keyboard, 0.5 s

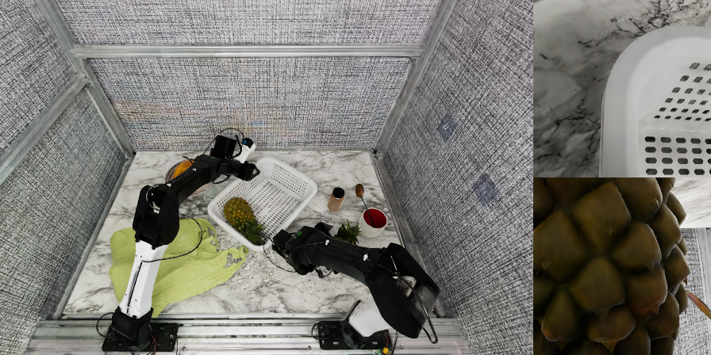R 222 739 358, 73 43 54, -53 -14 83, 93. L -62 768 676, 58 67 47, 75 -21 -62, 55. Camera 868, 0 77 64, 100 0 0

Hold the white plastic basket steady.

R> a11 r4 w3 e12 j16 L> x1
